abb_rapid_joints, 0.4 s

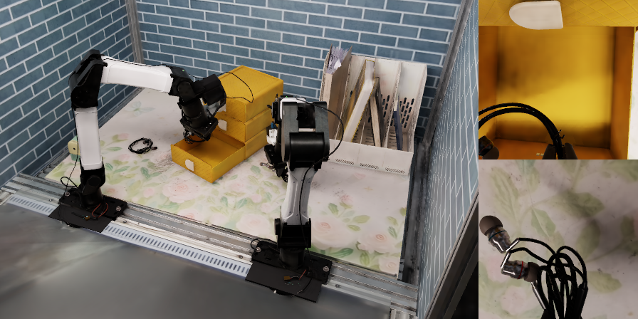R joints 22 82 56 -54 -2 -16, 249 -196 86, 13 10 -99, 61 -79 0, 11. L joints -49 95 76 -52 -16 -29, 280 60 129, 41 -3 -91, -28 -96 -9, 4. Camera -777 -466 919, 75 29 -60, 36 -93 0
T_ROB_R: MoveAbsJ [22.4,82.0,56.4,-54.4,-2.5,-15.9], vmax, fine, tool0;
T_ROB_R: g_MoveTo 11.4;
T_ROB_L: MoveAbsJ [-48.9,95.5,75.8,-52.1,-16.4,-28.6], vmax, fine, tool0;
T_ROB_L: g_MoveTo 4.0;

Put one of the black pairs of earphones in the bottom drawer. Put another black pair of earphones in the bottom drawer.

T_ROB_R: g_MoveTo 0.0;
T_ROB_L: MoveAbsJ [-47.6,96.3,62.3,-29.6,-13.7,-25.7], vmax, fine, tool0;
T_ROB_L: g_MoveTo 0.0;
